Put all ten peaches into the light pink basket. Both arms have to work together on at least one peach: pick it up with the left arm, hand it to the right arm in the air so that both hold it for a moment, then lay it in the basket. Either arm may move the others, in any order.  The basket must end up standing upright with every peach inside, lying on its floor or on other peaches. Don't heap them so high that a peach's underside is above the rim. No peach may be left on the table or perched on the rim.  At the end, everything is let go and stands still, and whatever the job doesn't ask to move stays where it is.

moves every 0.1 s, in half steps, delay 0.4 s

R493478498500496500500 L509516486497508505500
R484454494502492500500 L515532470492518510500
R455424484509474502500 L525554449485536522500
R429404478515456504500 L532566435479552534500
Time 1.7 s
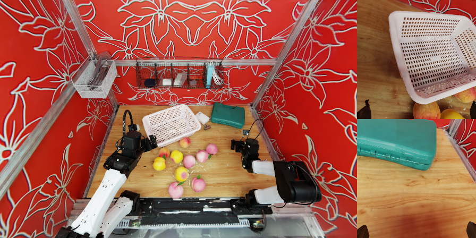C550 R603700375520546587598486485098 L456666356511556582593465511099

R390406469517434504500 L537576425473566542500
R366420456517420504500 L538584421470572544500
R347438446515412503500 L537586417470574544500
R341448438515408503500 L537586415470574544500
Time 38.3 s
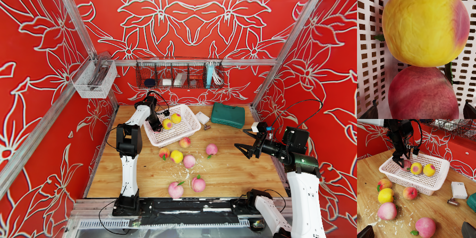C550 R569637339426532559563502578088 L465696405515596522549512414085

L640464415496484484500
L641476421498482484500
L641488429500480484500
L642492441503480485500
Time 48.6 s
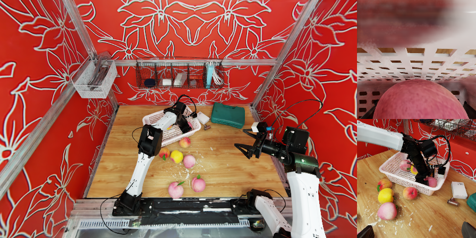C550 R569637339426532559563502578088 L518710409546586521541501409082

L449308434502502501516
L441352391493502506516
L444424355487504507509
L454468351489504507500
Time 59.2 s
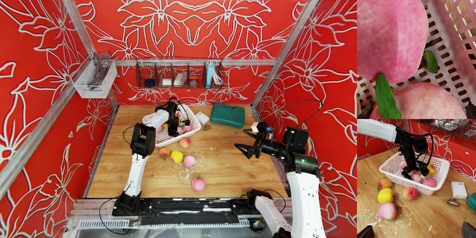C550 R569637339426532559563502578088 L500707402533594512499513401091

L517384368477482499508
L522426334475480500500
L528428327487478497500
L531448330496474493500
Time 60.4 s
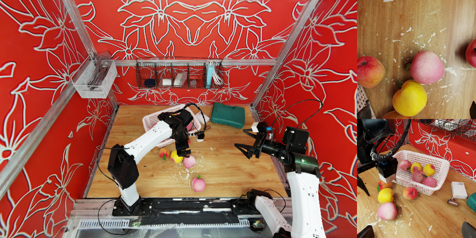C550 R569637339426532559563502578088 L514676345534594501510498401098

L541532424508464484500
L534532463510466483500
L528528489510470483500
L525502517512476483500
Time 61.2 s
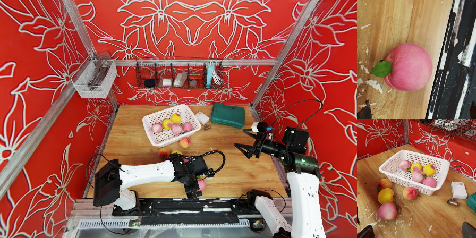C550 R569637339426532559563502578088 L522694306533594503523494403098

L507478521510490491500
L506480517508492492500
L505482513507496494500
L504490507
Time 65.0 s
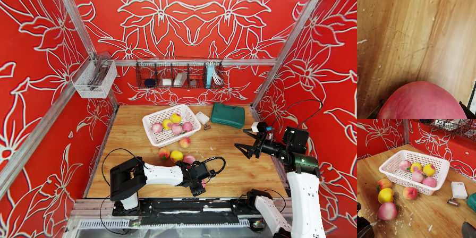C550 R569637339426532559563502578088 L529712311538592511530498405073

L406398613500432502490
L397428628499426506490
L397444634499426504490
L401442637500426502490
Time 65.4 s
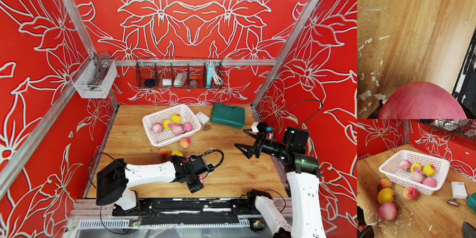C550 R569637339426532559563502578088 L525695315540591514537498407073

L408442638502428501490
L412444639502428501490
L412450637502428501490
L408450638502428501490
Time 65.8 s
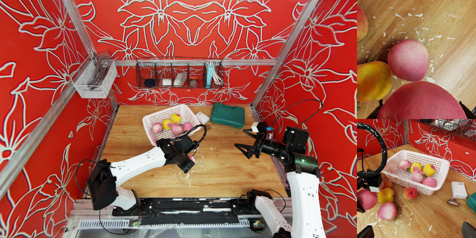C550 R569637339426532559563502578088 L509685336531591527569498428073

L406454638502426501490
L406458638502426501490
L413508624501424504490
L420554610501424504490
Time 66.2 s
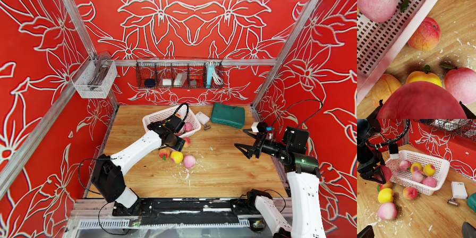C550 R569637339426532559563502578088 L494677359519591536591498458073

L440606576501426504490
L459626559504428501490
L474618545510442500490
L481604542512454499490
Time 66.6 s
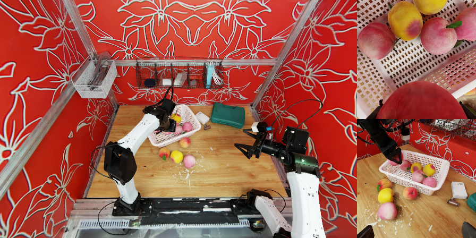C550 R569637339426532559563502578088 L480675381504591541600499494073

L485576541516470500490
L489556540516480500490
L488538534515486501490
L487530532513488501490
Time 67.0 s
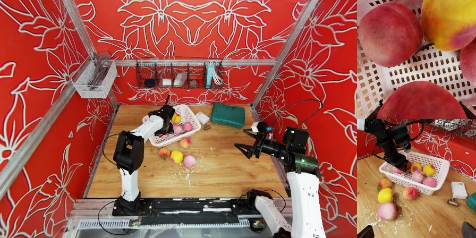C550 R569637339426532559563502578088 L474697387490593535597502523073

L487518524509490502490
L488508517507492502490
L486502512505492503490
L485502508503492503490
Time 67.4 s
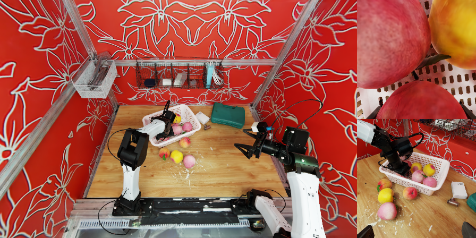C550 R569637339426532559563502578088 L474708390488592537595500531073

L485502506501492504490
L484502504501494504490
L488502503501494504490
L490500502
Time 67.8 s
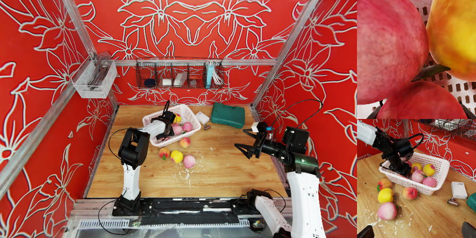C550 R569637339426532559563502578088 L474710392488591539595499531072

L494502501
hold
hold
hold
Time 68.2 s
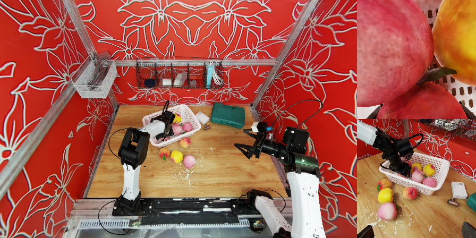C550 R569637339426532559563502578088 L473710392487591539594499533072

hold
L500498500500500500514
L500498500500500500514
L500496500500500500512
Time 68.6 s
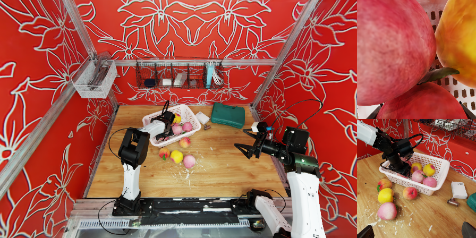C550 R569637339426532559563502578088 L472710392486591540594500534072

L502494500
L507466496
L509440494
L517394484501500496500
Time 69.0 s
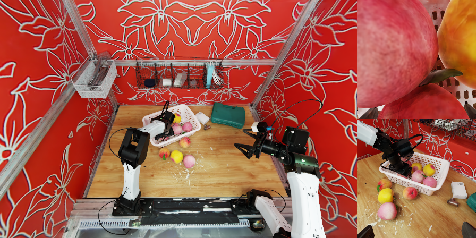C550 R569637339426532559563502578088 L472710392485591539594501535085

L523354474501498494500
L540322451500496490514
L554308425495494489514
L577344387489492488508
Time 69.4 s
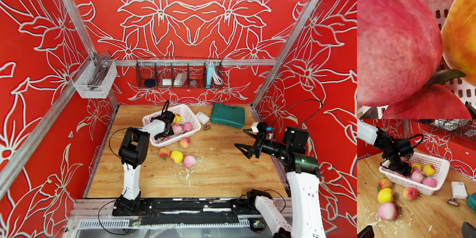C550 R569637339426532559563502578088 L471709392484591537594502535085

L590388355483490490500
L599454332477488491500
L603492331477486491500
L602524342483482488500
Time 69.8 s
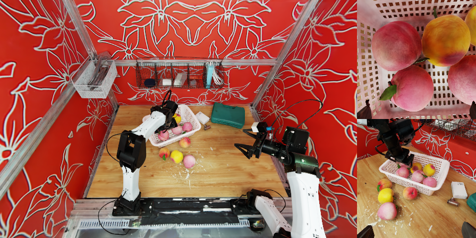C550 R569637339426532559563502578088 L478685390487591539592497538098

L598544351484480485500
L590550369486478485500
L588544388489480482500
L574534414494482483500
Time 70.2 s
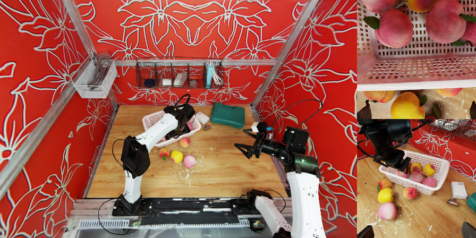C550 R569637339426532559563502578088 L496679368488594531592499539098

L559534428495486487500
L536524454494490491500
L520516471494494493500
L507510480493496496500
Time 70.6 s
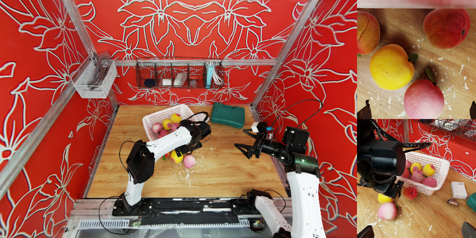C550 R569637339426532559563502578088 L510687349489596525589498545098

L504506483493498498500
L502506481493500498500
L502504481493500498500
L500504484494502499500
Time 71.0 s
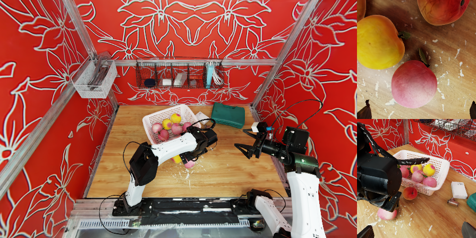C550 R569637339426532559563502578088 L516690343492596525587495549098

L501500487
L500498492
L499496494
L497496497
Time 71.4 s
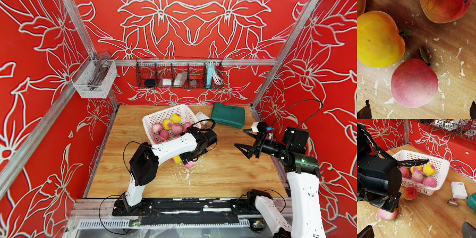C550 R569637339426532559563502578088 L516691343492597523587495550098

L497496497
L498496499
L498496499
L498496500
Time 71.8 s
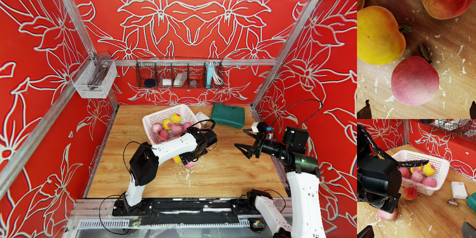C550 R569637339426532559563502578088 L517692342492597522587496550098

L498496500
L500496500
L500496502
L500496502
L500496502
L500496502
L500496502
L500496502
L500496502
L500496502
L500518500
L500542498
L500564500
L505574505
L511570512504500493500
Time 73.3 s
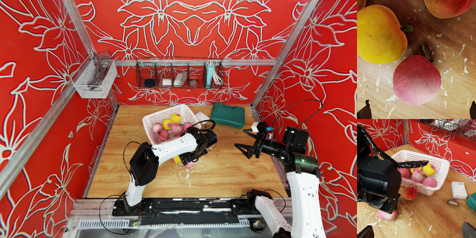C550 R569637339426532559563502578088 L516692341492597522587496550098

L514568515504500493500
L514560517503500495500
L516554517
L514552515
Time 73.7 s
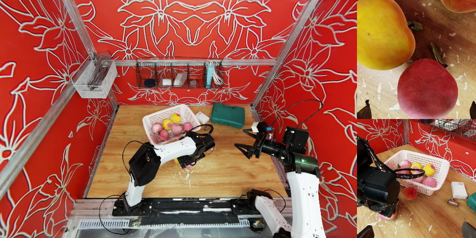C550 R569637339426532559563502578088 L514700340490597520587499550098

L504556509
L502548508
L499538506
L501532506
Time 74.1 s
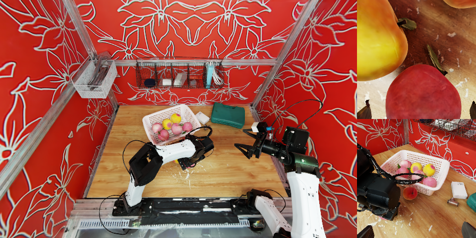C550 R569637339426532559563502578088 L516705341493597523587494549098

L499530504
L497530505
L497530503
L497526503
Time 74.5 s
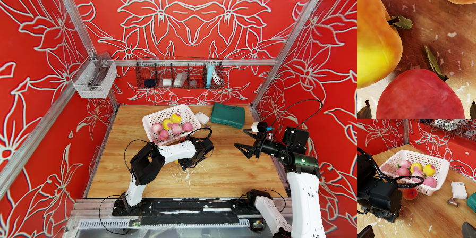C550 R569637339426532559563502578088 L516708341494597523587493549098

L496516501
L499506502
hold
hold
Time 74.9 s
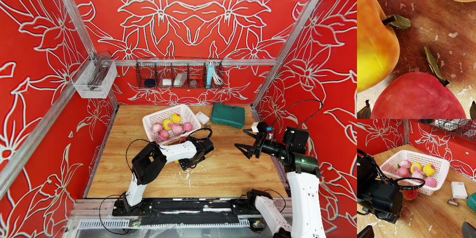C550 R569637339426532559563502578088 L516711342493597523587495549098

hold
hold
L500498498500500500460
L500498498500500500460
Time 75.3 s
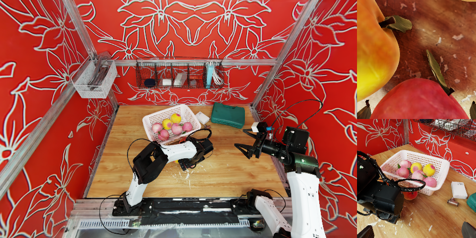C550 R569637339426532559563502578088 L516712342492597522587496549098

L500498498500500500460
L500496498500500500460
L500474500500500500460
L500450500500500498460
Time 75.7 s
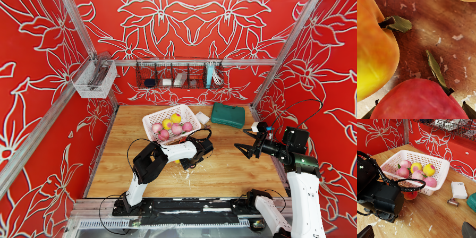C550 R569637339426532559563502578088 L516712342492597522587496549076

L499410504
L498372511500500492490
L491336523501498485490
L478316530497498480490
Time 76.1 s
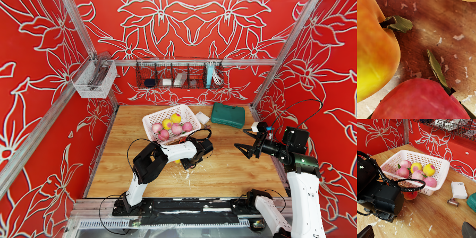C550 R569637339426532559563502578088 L516712342492597522587496549072

L461318544495498481490
L447332554493500481490
L431368572490504484490
L422398585488506484490
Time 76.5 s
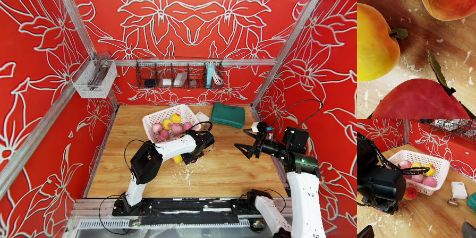C550 R569637339426532559563502578088 L517697345495598521586493550072

L419452600487508487490
L423496607483510488490
L437550596484512483490
L453582586487514481490
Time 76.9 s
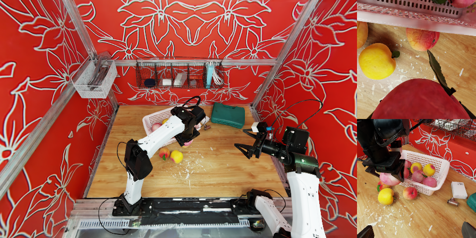C550 R569637339426532559563502578088 L509670360508597523582481554072

L473610560492514477490
L497622556500512473490
L515616546506510476490
L523592546513508478490
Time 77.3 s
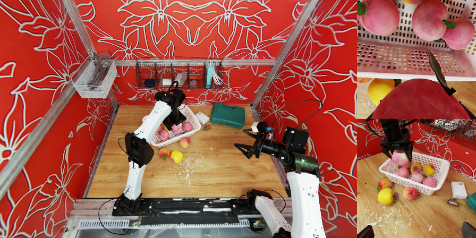C550 R569637339426532559563502578088 L494671379513598515579480558072

L527564545518506481490
L522550540517504486490
L516538533514502488490
L513532528510502491490
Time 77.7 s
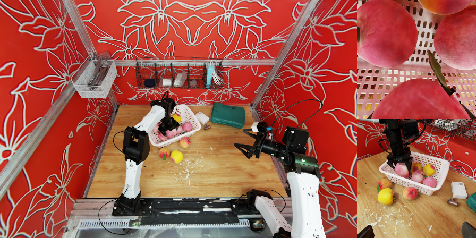C550 R569637339426532559563502578088 L488694382519598505580481558072

L510520522509500494490
L509512518507500494490
L508502515505500497490
L508498515505500497490
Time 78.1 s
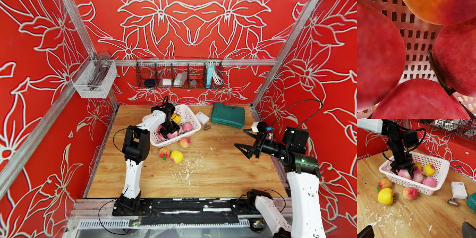C550 R569637339426532559563502578088 L490703385524597508580475555072

L505498513
L505498513
L505498511
L504498509
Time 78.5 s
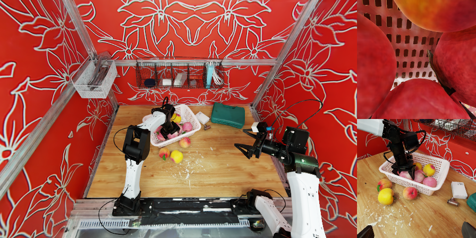C550 R569637339426532559563502578088 L490705386525596510579474555072

L504498507
L503498505
L503496503
L501496504
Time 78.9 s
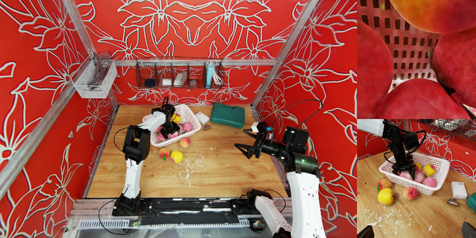C550 R569637339426532559563502578088 L491705386525596510579473555072

L500496502
L500496502
L500496502
L500496502
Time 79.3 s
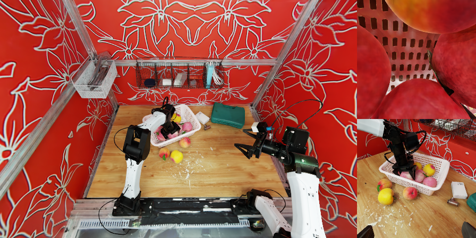C550 R569637339426532559563502578088 L491705387526596511579473555072

hold
hold
hold
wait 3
L500498500500500500514
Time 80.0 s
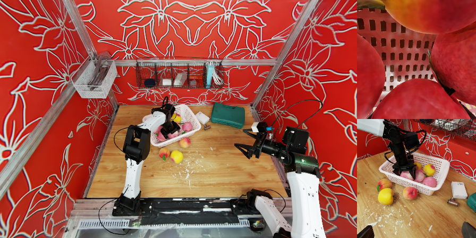C550 R569637339426532559563502578088 L491705387526596511579472555072

L500498500500500500514
L500498500500500500513
L500498498
L494476493
